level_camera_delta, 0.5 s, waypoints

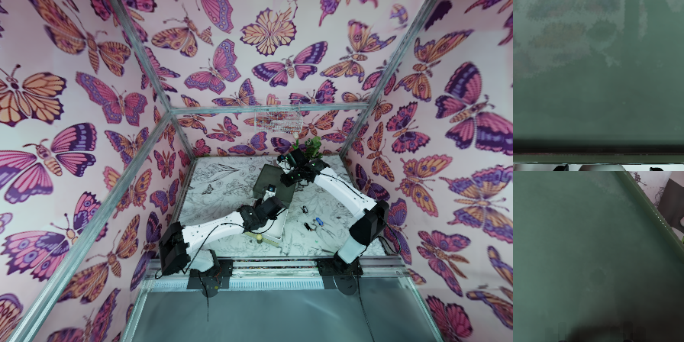R 130 655 476, -29 86 42, 83 0 56, 32. L 49 695 360, 28 65 71, 93 0 -37, 43. Camera 877, -2 77 63, 100 3 0

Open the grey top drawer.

R501508498497499498499 L497501500500499501481
